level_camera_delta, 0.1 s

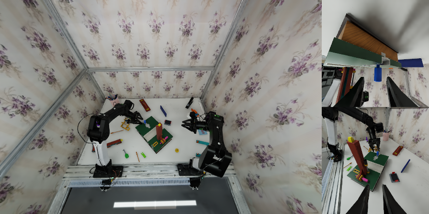R 162 630 378, -88 35 32, 35 5 93, 22. L -175 785 499, 70 71 -5, 4 3 100, 41. Camera 883, 0 76 65, 100 0 0

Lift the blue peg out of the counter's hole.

R500500500500500500499 L514500505504500497499
